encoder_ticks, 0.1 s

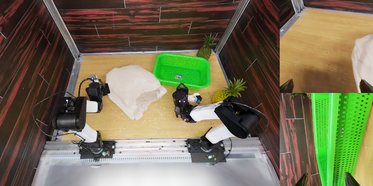R joints 41 84 19 42 52 108, 324 -197 116, 94 -22 -25, -24 5 -97, 48. L joints -1 89 22 40 -13 -7, 380 333 75, 87 20 -45, 23 -97 1, 90. Camera -179 42 884, 52 2 -85, -1 -100 -3
2509,3003,2267,2530,2640,3273,48,2039,3057,2301,2503,1904,1967,90

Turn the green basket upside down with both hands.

2490,3025,2273,2554,2619,3257,48,2039,3057,2301,2503,1904,1967,90
